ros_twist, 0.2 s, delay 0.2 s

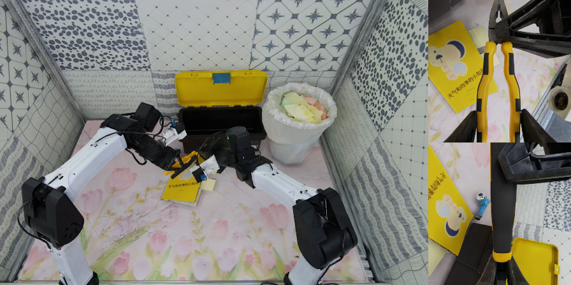R 405 -21 197, 51 75 -43, 31 32 90, 11. L 346 57 204, 3 -57 -82, -62 -65 43, 48. Camera -111 -64 884, 63 0 -78, 0 -100 0

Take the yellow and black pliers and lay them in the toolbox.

right_twist: {linear: {x: -0.001, y: 0.002, z: 0.000}, angular: {x: 0.00, y: 0.00, z: 0.00}}
right_gripper: {position: 0.000}
left_twist: {linear: {x: 0.000, y: 0.000, z: 0.000}, angular: {x: 0.00, y: 0.00, z: 0.00}}
left_gripper: {position: 0.030}
